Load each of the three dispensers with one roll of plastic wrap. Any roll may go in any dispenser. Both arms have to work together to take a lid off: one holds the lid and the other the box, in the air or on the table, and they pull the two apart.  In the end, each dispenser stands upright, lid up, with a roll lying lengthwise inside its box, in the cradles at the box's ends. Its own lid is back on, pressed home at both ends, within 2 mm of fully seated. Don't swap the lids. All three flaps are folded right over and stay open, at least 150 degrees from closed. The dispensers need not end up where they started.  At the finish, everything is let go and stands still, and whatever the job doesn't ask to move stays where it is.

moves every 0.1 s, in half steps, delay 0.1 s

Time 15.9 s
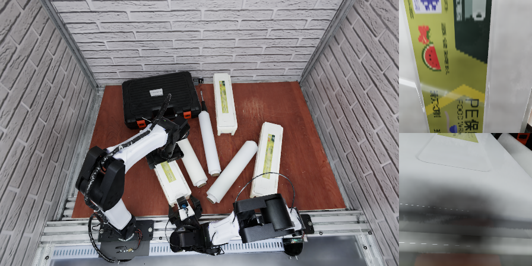C560 R485715298457533584589499546083 L467701330482598498587517547087

R504508494496496494490 L484458507513500473490
R506504496498496494490 L476446507511500481490
R508502496498498494490 L474440505509502486490
R508500496 L484454499504504492490
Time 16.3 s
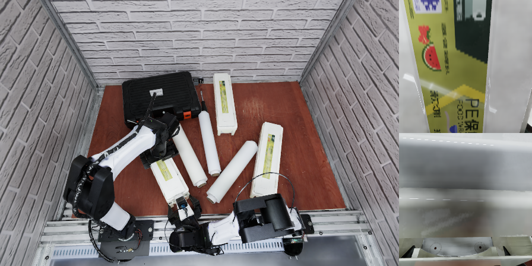C560 R484715297456533584588499547083 L463697331492600503586505550087

R508500496 L486456493502506494490
R508502496 L488456491502504494490
R508502496 L486452493502504494490
R508500496 L486450495504502494490
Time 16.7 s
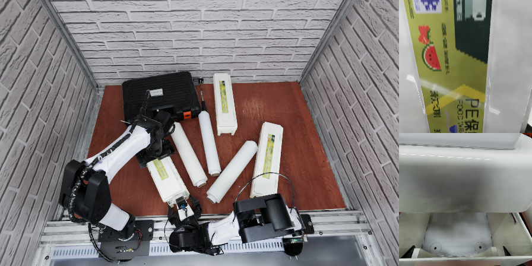C560 R484715297456533584588499547083 L461695330493600503587505549087

R508500498 L488452495504502494490
R508500498 L490452498504502494490
R506500498 L490450498504504494490
R504500500 L492452498504504494490
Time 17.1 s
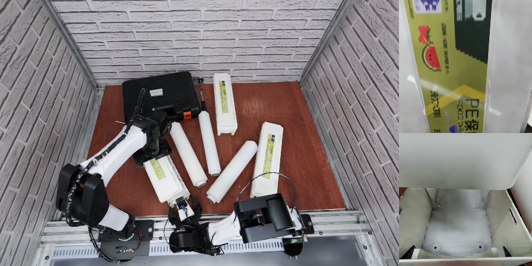C560 R485715297457535583588497547083 L459693330493600503587505549087

L496458498504502494490
L498462498504502494490
L500466500504502494490
L500466502504502494490
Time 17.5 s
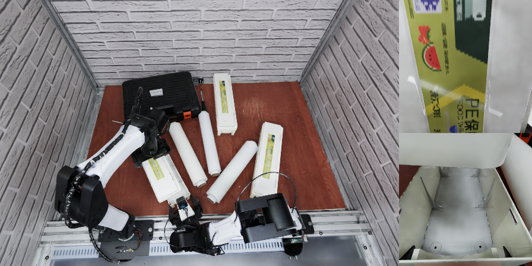C560 R485715297457535583588497547083 L458692330493600502587505549087

L500466502504502494490
L502470502504502494490
L500482498
L500494496
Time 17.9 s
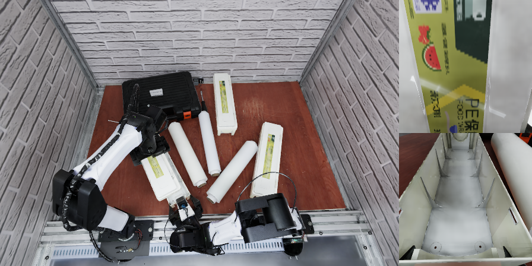C560 R485715297457535583588497547083 L459688330496600505588501548087

hold
hold
hold
hold
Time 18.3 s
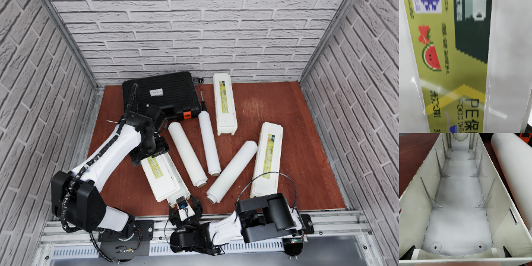C560 R485715297456535583588497547083 L458688329496600504588501548087

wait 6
R500500500500500500515 L482502505
R500500500500500500515 L462500506500504500490
R507494488500500500514 L435500509500506500490
R513486479 L424500506502512500490
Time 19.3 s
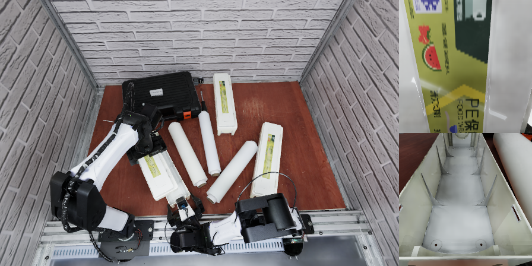C560 R485716296456537582587497549097 L453688331496600504587501550087

R519480471 L420498502502516500490
R523456471500504502500 L420500498500520500490
R525432479496508500500 L420504496498522500490
R527416483494508500500 L418506498498522500490
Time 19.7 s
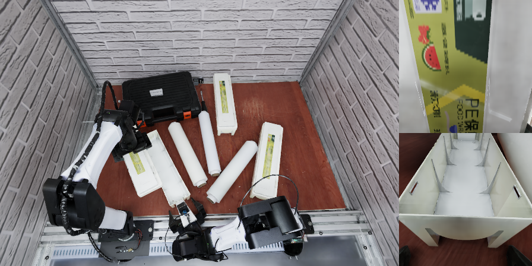C560 R488714290454540580586497551097 L438686333496600505588501548087

R520404497488508495500 L420506498498524500490
R518402509484508491500 L420504502498524500490
R515404521481508485500 L424504506500524498490
R530418532479516487500 L433502513500522498490
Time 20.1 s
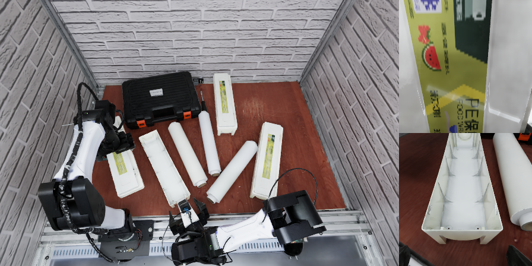C560 R489700288455547576587501550097 L423686332496600505590502543087

R548438544477526487500 L443504513500522498490
R570464551477536489500 L469504513500518498490
R580478552476542491500 L490504507500514498490
R584482552476548495500 L502504506500510498490
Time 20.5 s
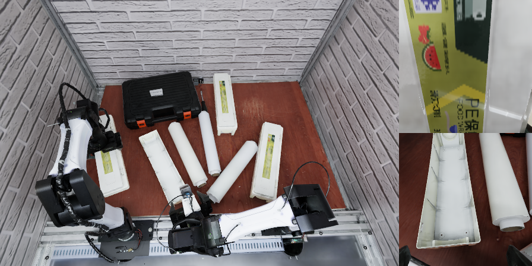C560 R495694295468559574593503537097 L415686333496600504593502537087

R584478552478550499500 L504504506500506498490
R580474552478552503500 L504504506
R580472550478552505500 L504504506
R580470550478552505500 L504504506
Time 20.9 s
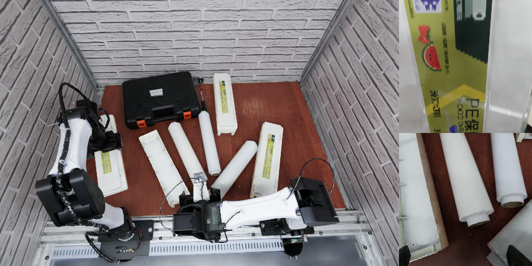C560 R506693302487570571599506513097 L416686333497600504594501535087

R580470548478550503500 L504504504
R578470546478550503500 L502502504
R578472544478548501500
R578474544478548501500
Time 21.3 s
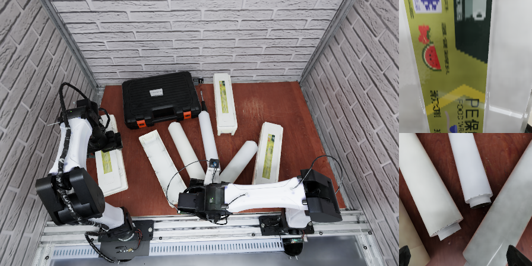C560 R518692310504580560598508483097 L416687334497600504594501535087

R578474542478546501500
R576472542478546501500
R570472535480542499500
R555474525486532499500
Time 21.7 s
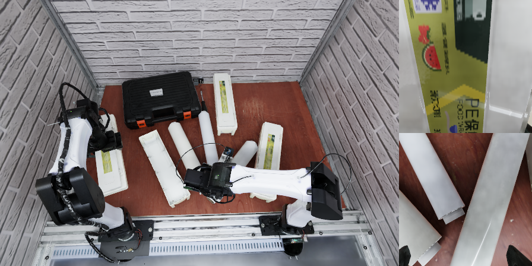C560 R527691317515586549592506461097 L416687334497600505594501535087

R549476518488526497500
R545476518490522498500
R541472520490522498500
R537472520492520498500
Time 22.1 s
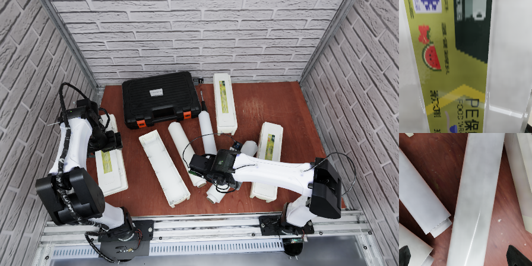C560 R532691320521590539586502450097 L416687334497600505594501535087

R533474516494516498500
R528478509498510496500
R528480509498510496500
R527478511498510496500
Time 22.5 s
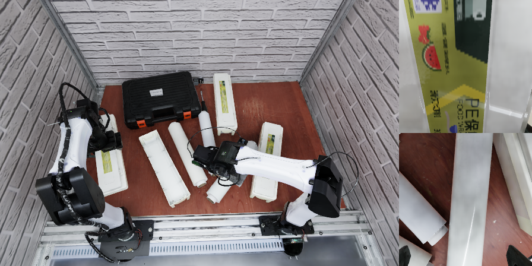C560 R534690321522591535583501444097 L416687334497600505594501535087

R529476515498512496500
R527476515498512496500
R521476511500508496500
R520480507500506496500
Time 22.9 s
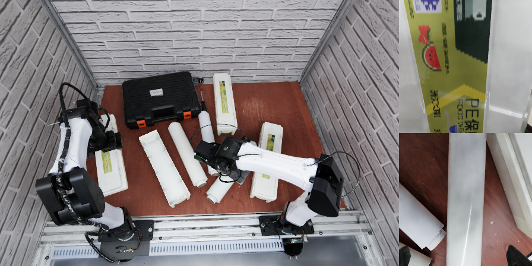C560 R536690323523592531580500440097 L416687334497600505594501535087

R518480505502504496500
R516480505502504494500
R516480505504502494500
R516480507504502494500
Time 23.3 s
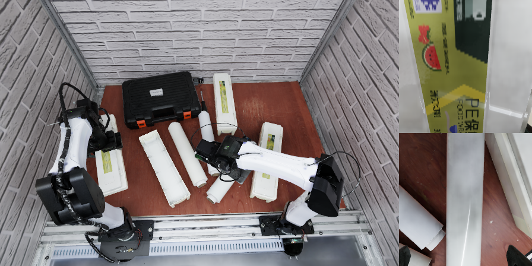C560 R537690322524592530580499440097 L416687334497600505594501535087

R514482507504502496500
R512486507504502496500
R510490506
R506494504
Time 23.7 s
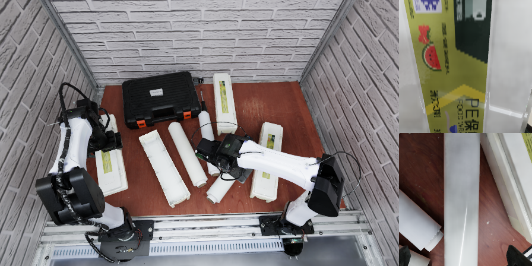C560 R538688323525592530579498439097 L416687334497600505594501535087

R502496504
hold
hold
hold
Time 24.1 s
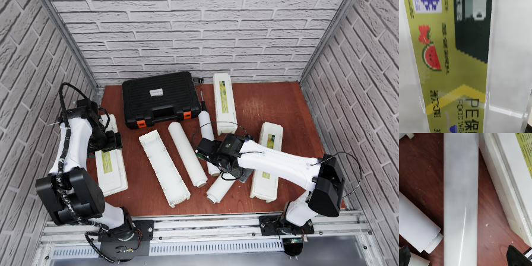C560 R539687323526591531579498439097 L416687334497600505594501535087

hold
R502520504
R507538510
R511566515500498500478
R513584517500496500478
R507586518500494502489
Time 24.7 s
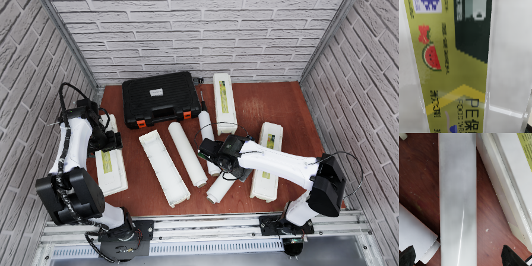C560 R542694324528591530578497437075 L416687334497600505594501535087

R499566518502494504500
R491558518502494504500
R489554511502494504500
R494556508500494500500
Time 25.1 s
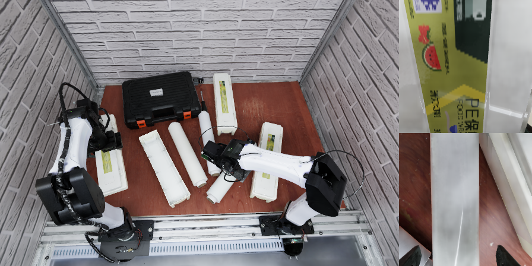C560 R542701327525591532578500438075 L416687334497600505594501535087

R498556504498494498500
R500550504498494498500
R500544502
R500542500
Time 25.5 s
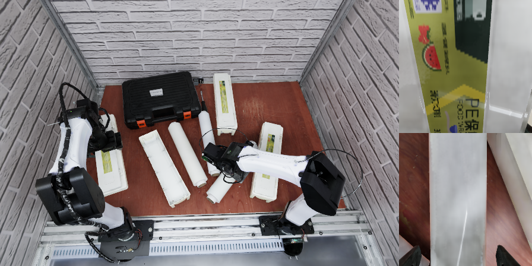C560 R542706327524591533579501438075 L416687334497600505594501535087

R500542500496496496500
R502544498496496496500
R502540496496496496500
R504532496496496496500
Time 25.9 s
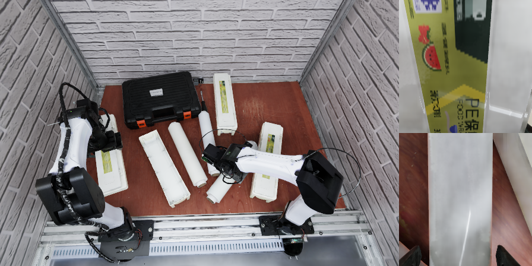C560 R542709328524591533579502438075 L416687334497600505594501535087

R504528496496496496500
R504526496496496494500
R506526494494496494500
R506526494494496494500
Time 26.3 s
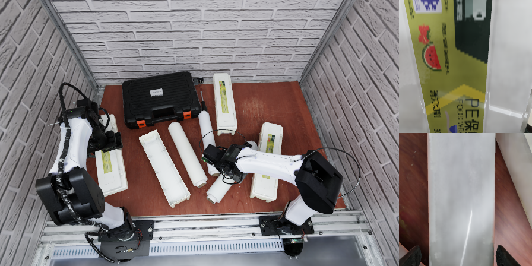C560 R542710328524591533579502439075 L416687334497600505594501535087

R504520494496496496500
R502512496
R498504498
hold
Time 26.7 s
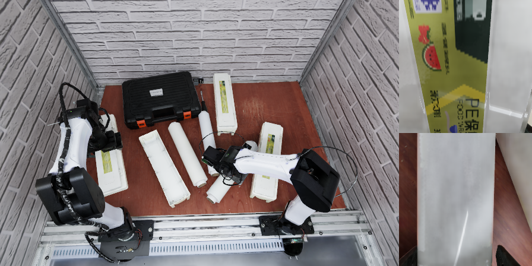C560 R543712327525591532580499440075 L416687334497600505594501535087

hold
hold
R500500498498500500460
R500500500498502500460
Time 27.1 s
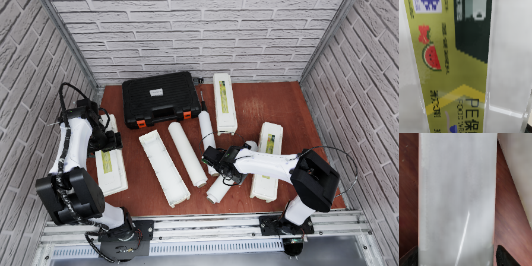C560 R542712328525591532580500440065 L416687334497600505594501535087

R500500498498500500460
R500500498498500500460
R500500498498500500460
hold
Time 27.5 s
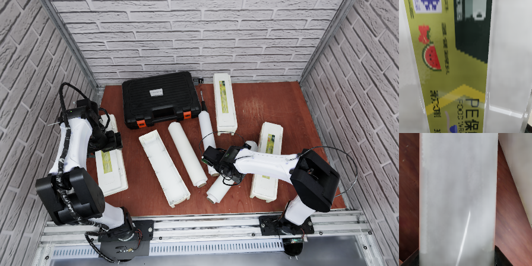C560 R542712328525591532580499440065 L416687334497600505594501535087

hold
R500484498500494500490
R498468496500486500490
R498420496500476500490
R498372498500466500490
R496352504504468504490
R493350514512472507490
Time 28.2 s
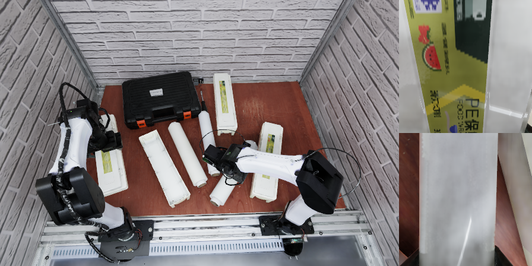C560 R542703326522593529586495450065 L416687334497600505594501535087

R499394512512482503490
R510436504508488498490
R510460504508494498490
R504462508512496503490
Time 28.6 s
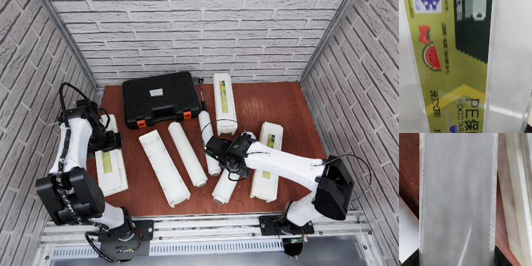C560 R542695326521593530590494457065 L416687334497600505594501535087

R497462514514498507490
R495462516514498507490
R495464514514500507490
R495468514514500507490
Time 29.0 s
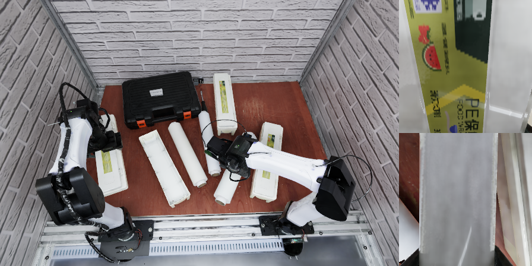C560 R542693326519593531590495457065 L416687334497600505594501535087

R497478512512500503490
R500490510508500500490
R498498506
R498500504
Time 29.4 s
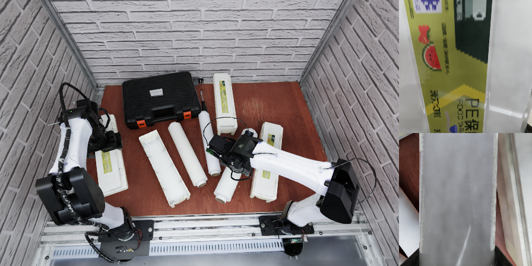C560 R542690327518592535590498457065 L416687334497600505594501535087

R496502504
R496502502
R496502502
R496502502
R496502502
hold
R484502501500496500490
R472502503500490500490
R444502503500480500490
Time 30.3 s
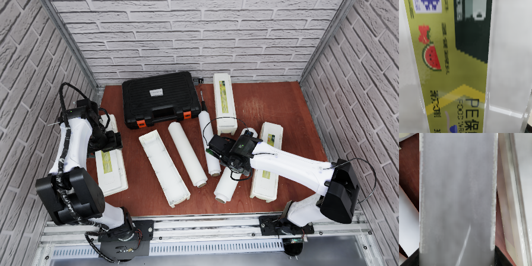C560 R541689327517592536591499459065 L416687334497600505594501535087

R424504506500470498490
R424506506500470498490
R420506506500468498490
R420504506502466498490
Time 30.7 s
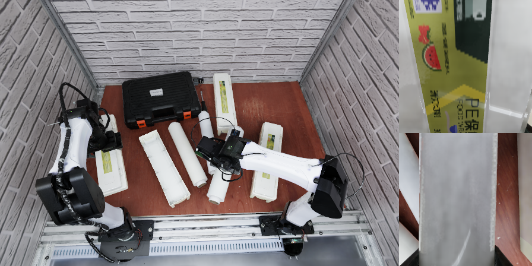C560 R529689328512591539596500472065 L416687334497600505594501535087

R424504506500468498490
R416504506502466500490
R412504508502464500490
R416504508502466500490
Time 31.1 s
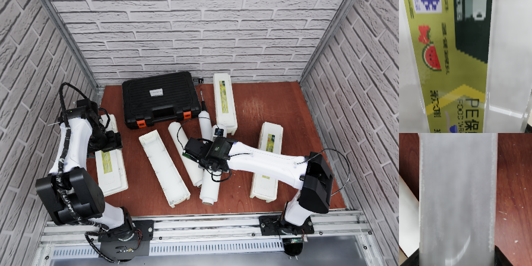C560 R517689328506591541599499488065 L416687334497600505594501535087

R412504508502464500490
R408504507500462500490
R412504506500464502490
R408504503500462502490
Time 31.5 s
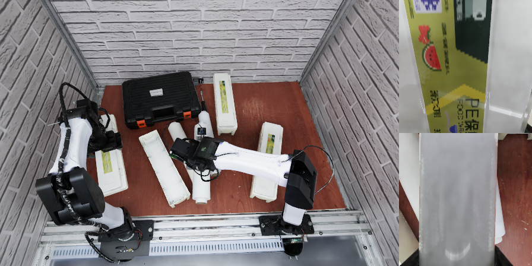C560 R504689329500590543600497506065 L416687334497600505594501535087

R404504501500462504490
R408502499498462504490
R402504499498462504490
R398504499496460506490
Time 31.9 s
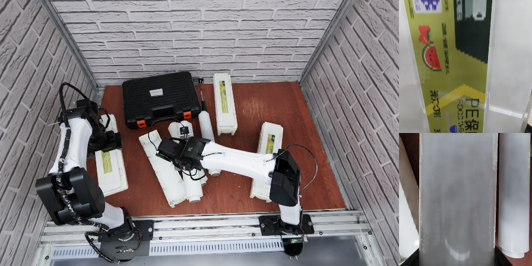C560 R492689330494589544597496522065 L416687334497600505594501535087

R404504497496462506490
R412506494496464506490
R424506492494468504490
R432506493494474506490
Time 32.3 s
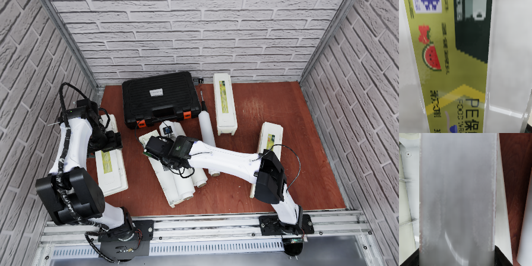C560 R479690332487589544593495537065 L416687334497600505594501535087

R440506491494478506490
R450506490494480506490
R458504490494484506490
R460504490494486508490
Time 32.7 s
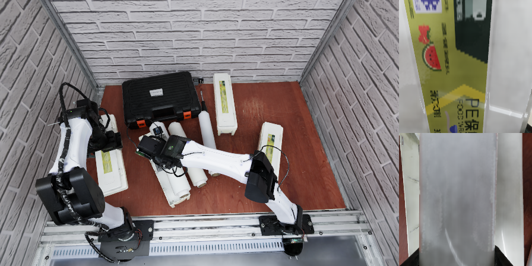C560 R474690332485589542590494544065 L416687334497600505594501535087

R462506490494488508490
R460506492494490508490
R458508492494490510490
R460508490494492510490
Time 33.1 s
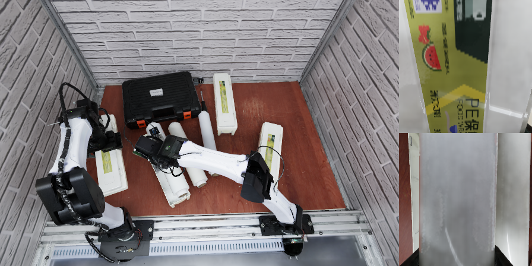C560 R471691332484589542588494547065 L416687334497600505594501535087

R468506490494492510490
R470502491494494510490
R472500491494494510490
R472498493493494512490
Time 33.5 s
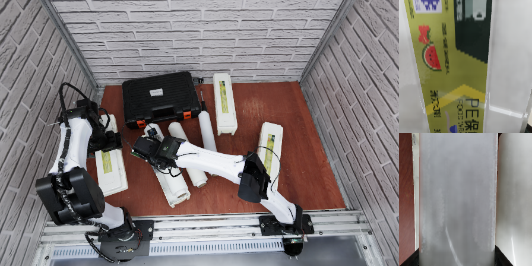C560 R470692332484589542588493547065 L416687334497600505594501535087

R474500493494494510490
R476500491494494510490
R476500493494496510490
R480500495496498510490
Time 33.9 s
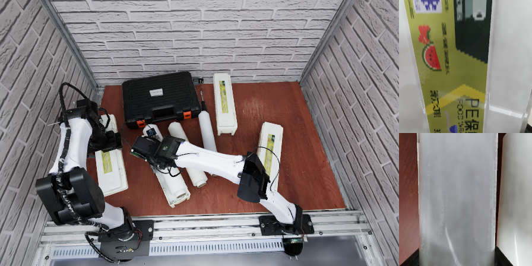C560 R469692331483590539587495549065 L416687334497600505594501535087

R484498499498498508490
R490498502
R496498502
hold
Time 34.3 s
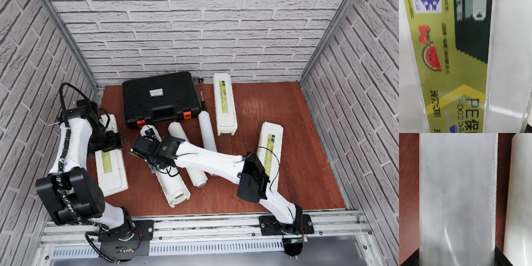C560 R467692330479590538587499550065 L416687334497600505594501535087

hold
hold
hold
hold
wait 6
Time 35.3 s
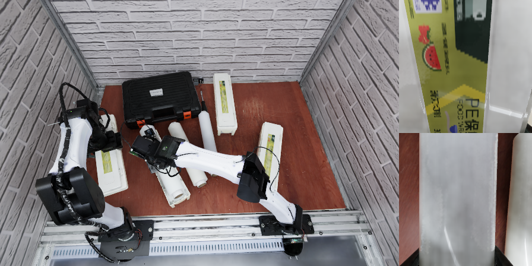C560 R467692330479590538587499550065 L416687334497600505594501535087

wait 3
R500500502
R498504502498500498490
R498512502496498498490
R498518502
R496528500
R496536498
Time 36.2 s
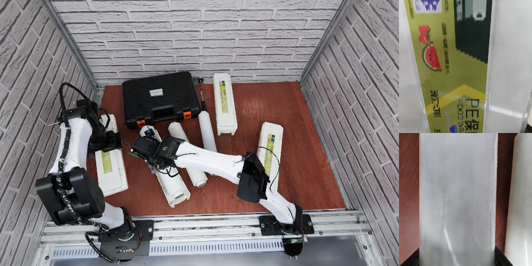C560 R467693330479590538586499551065 L416687334497600504594501535087

R498544498
R498542500
R494536500
R492530502
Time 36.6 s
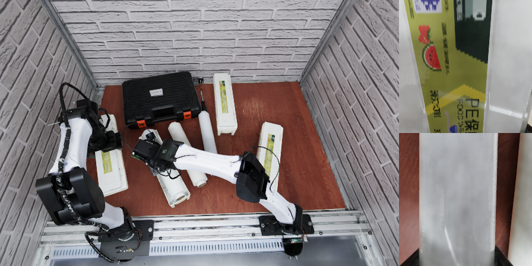C560 R468699330481591537586497551065 L416687334497600504594501535087

R492530502
R494532502
R494532500
R494528500
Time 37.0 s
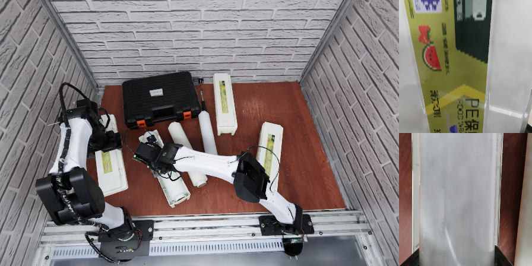C560 R467704330481591537586498551065 L416687334497600504594501535087

R494524500
R496522502
R498516502
R500520500
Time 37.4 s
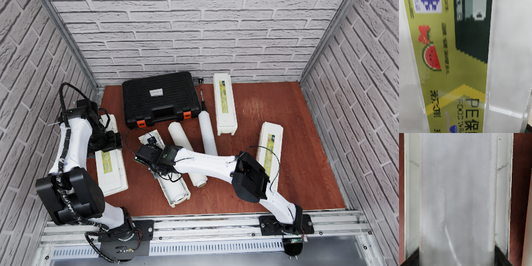C560 R467706330479591537586499551065 L416687334497600504594501535087

R500524498
R500524498
R502520498
R502518498
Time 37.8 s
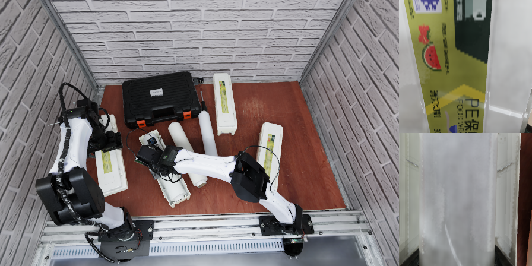C560 R466708330479590537586499551065 L416687334497600504594501535087

R504516498
R504516498
R504516498
R504516498
R504514498
R502514498
R502512498
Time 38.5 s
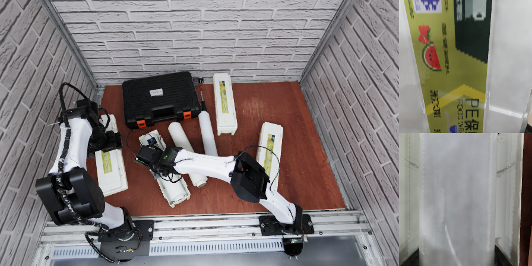C560 R466708330478590537586499551065 L416687334497600504594501535087

R502512498
R504512498
R502512498
R504512498
R502510498
R502510498
R502510498
R504508498
R504508498
R504508498
R504508498
R504508500
R504506500
R504506500
R504504498
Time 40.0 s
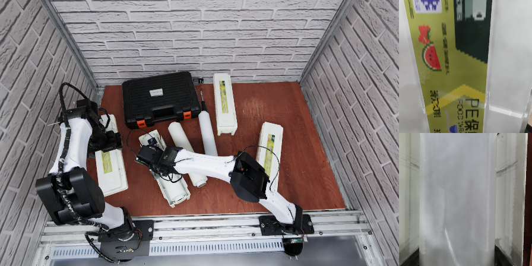C560 R466709330479591537586500551065 L416687334497600504594501535087

R504504498
R504504500
R504504500
R502504500
R502504498
R502504500
R502504500
R502504500
R502504500
R502500500498500498514
R500496500498500498507
R500496500500500498505
R500496498
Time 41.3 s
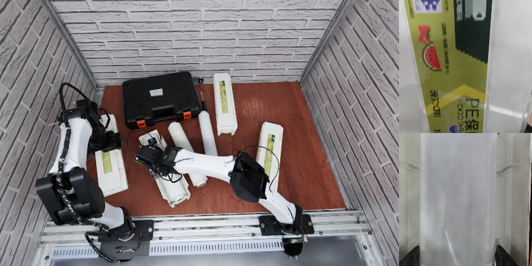C560 R466709330479591537586499551070 L416687334497600504594501535087

R500484498
R500472498
R502442494 L518500499
R504416490 L538502496500498500490
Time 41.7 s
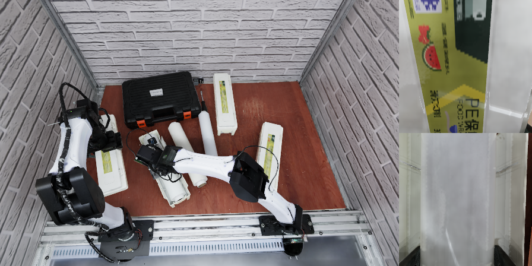C560 R466707331480591537586499551070 L416687334497600504594501535087

R504426490 L536504496
R515424487496500502500 L552502493502492500490
R525420483 L564498493506488502490
R531404481494500504500 L580496492508486502490
